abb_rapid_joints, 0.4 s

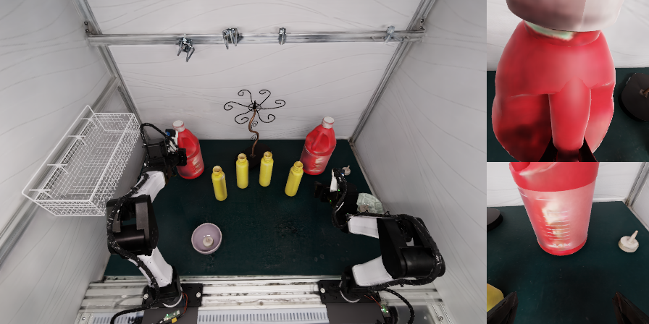R joints 0 85 24 37 2 4, 389 -311 99, 91 -3 -40, -6 -100 -4, 94. L joints 7 99 68 3 18 3, 514 315 196, 87 -21 -44, -18 -98 10, 15. Camera -134 61 880, 64 -1 -76, -2 -100 0
T_ROB_R: MoveAbsJ [0.5,84.8,23.7,37.3,1.8,3.7], vmax, fine, tool0;
T_ROB_R: g_MoveTo 93.8;
T_ROB_L: MoveAbsJ [6.7,99.4,68.4,3.4,17.7,2.5], vmax, fine, tool0;
T_ROB_L: g_MoveTo 15.4;

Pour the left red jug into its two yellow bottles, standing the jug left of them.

T_ROB_L: MoveAbsJ [6.3,99.5,68.2,4.0,19.2,2.6], vmax, fine, tool0;
T_ROB_L: g_MoveTo 0.0;
